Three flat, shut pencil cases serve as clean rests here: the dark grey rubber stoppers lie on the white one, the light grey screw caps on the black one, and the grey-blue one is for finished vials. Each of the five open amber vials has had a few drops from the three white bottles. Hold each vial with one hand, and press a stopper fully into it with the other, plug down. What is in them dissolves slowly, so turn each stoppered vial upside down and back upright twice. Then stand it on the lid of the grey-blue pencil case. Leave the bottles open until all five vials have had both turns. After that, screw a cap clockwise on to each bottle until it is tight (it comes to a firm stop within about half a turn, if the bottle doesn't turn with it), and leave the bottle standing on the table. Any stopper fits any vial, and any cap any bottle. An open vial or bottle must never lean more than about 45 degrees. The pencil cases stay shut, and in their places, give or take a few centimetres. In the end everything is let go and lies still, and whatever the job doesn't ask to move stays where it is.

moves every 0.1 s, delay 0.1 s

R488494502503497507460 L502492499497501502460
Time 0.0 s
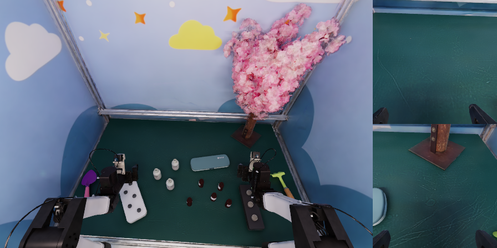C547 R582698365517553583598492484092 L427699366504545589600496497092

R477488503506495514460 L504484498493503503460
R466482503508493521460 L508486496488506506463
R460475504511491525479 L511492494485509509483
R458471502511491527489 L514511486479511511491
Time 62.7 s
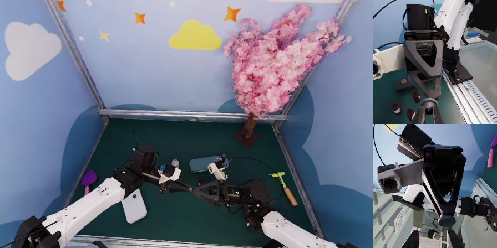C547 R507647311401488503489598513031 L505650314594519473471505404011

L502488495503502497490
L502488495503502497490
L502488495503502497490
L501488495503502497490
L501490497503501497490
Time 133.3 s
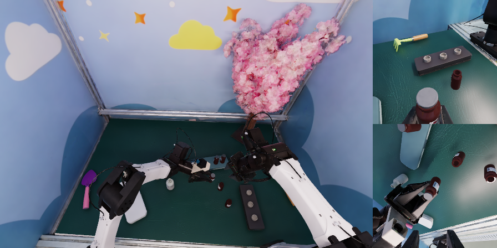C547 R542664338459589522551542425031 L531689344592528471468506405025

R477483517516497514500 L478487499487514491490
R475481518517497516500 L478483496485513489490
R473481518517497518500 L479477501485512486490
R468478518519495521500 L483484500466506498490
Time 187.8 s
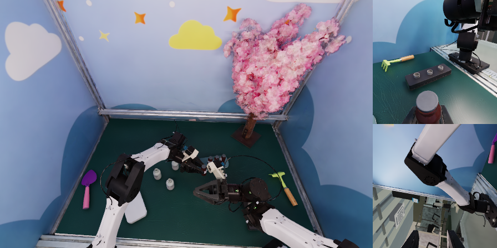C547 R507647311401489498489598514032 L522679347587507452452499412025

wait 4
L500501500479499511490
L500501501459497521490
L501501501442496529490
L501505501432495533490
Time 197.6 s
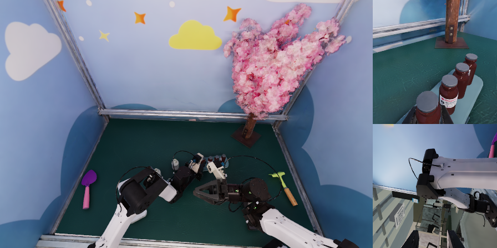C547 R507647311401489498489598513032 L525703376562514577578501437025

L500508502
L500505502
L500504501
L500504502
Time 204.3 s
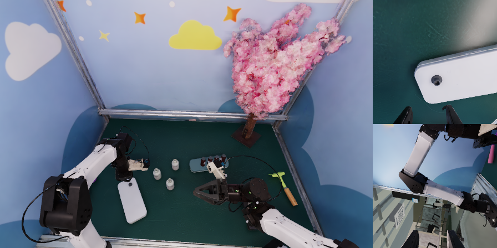C547 R507647311401489498489598513032 L431698348497600501528501404039

L501513491498502498500
L501513489496501498500
L501512488496501498500
L501512487495501498500
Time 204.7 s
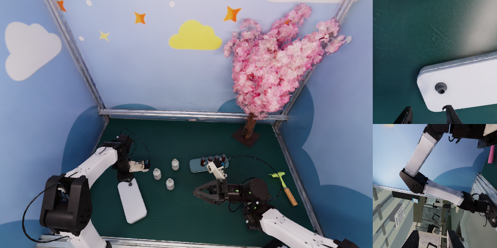C547 R507647311401489498489598513032 L431701349498600504527504404039

L501514486494501498500
L501514486494501498500
L501511486494501498500
L501508485494501498500
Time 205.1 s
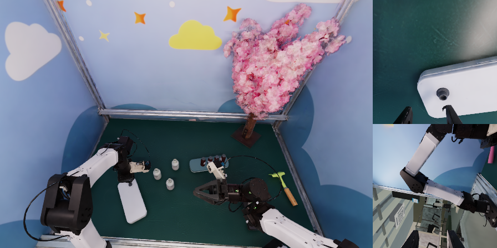C547 R507647311401489498489598513032 L431704349498600504527504404039

L501505485494501498500
L501505484494501498500
L501505484493501498500
L501505484493501498500
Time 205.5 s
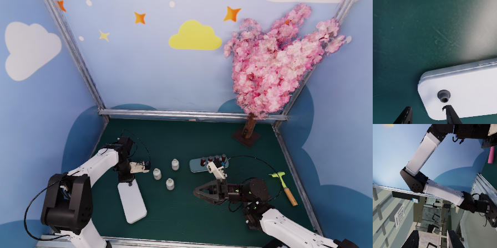C547 R507647311401489498489598513032 L431704349498600504527504404039

L501503485494501498500
L501503487495501499500
L500501491496501499500
L500499496
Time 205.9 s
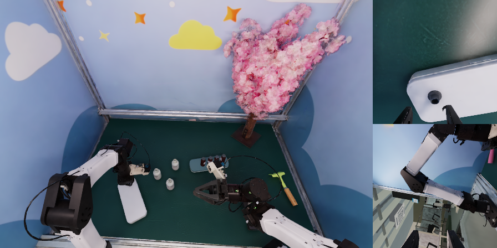C547 R507647311401489498489598513032 L431706346499600499527500404039

hold
hold
L500499502
L500499503
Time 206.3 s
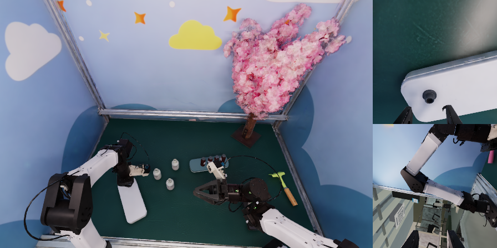C547 R507647311401489498489598513032 L431706345499600497526498404039

L500499503
L500499503
L500499503
L500499503
L500499503
L500499502
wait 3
L499503500
L499506498
L498509497
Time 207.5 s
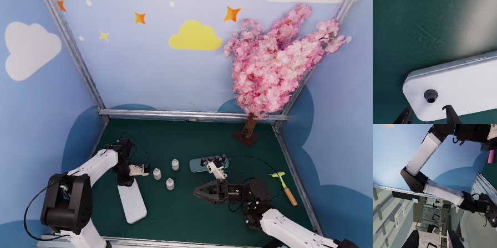C547 R507647311401489498489598513032 L431705345499600498526498404039

L498512496
L499513495
L499513497
L499510497
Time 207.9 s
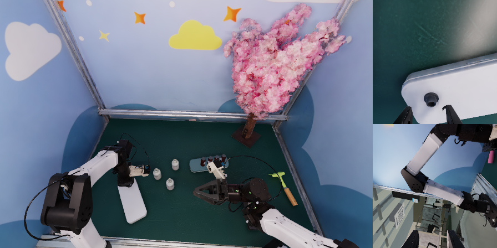C547 R507647311401489498489598513032 L431707345500600499527499404039

L499508497
L499506496
L499506496
L499506495
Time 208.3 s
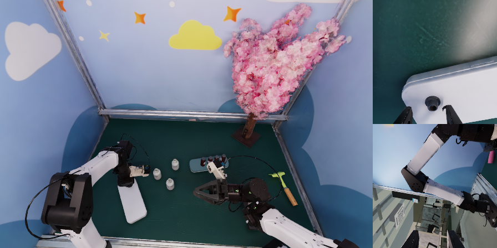C547 R507647311401489498489598513032 L431708346500600499527499404039

L499505495
L500504496
L500502498
hold
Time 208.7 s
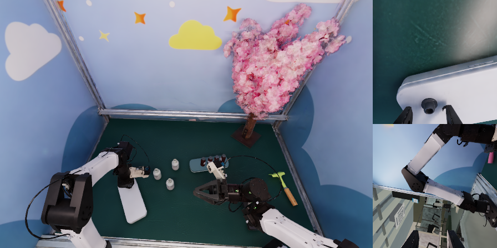C547 R507647311401489498489598513032 L431709345500600498527498404039

hold
hold
hold
L500500500500500500461
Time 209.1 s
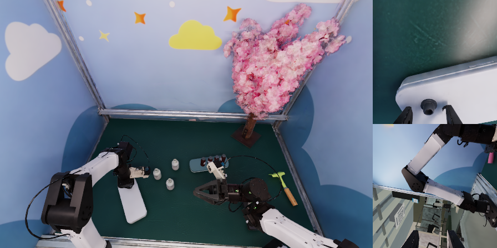C547 R507647311401489498489598513032 L431710345500600498527498404039

L500500500500500500461
L500500500500500500483
L500500500500500500490
L500500500500500500490
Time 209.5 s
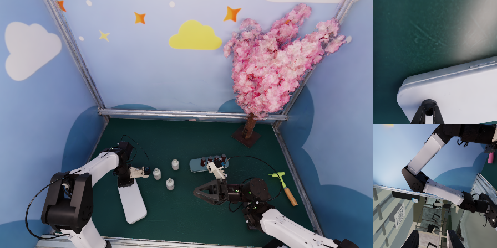C547 R507647311401489498489598513032 L431710345500600498527498404011

L500500500500500500490
L500488500
L501476500
L507464502502500497490
L513455505504500495490
L527458506507501489490
L538463506509501484490
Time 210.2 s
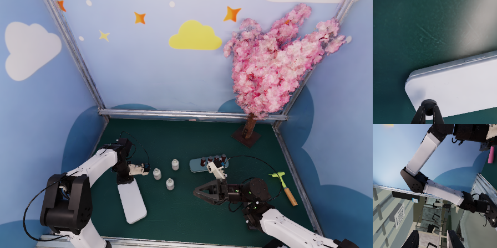C547 R507647311401489498489598513032 L433701346503600500526499403011

L535475503507501485490
L539477505508500483490
L542477507509500481490
L539478508509500483490
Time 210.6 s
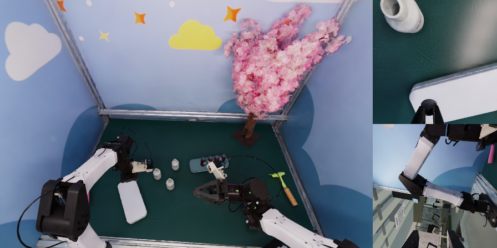C547 R507647311401489498489598513032 L443697347517598504524500403011

L543476507509501481490
L545475506509501479490
L540476504508501481490
L542472503508502479490
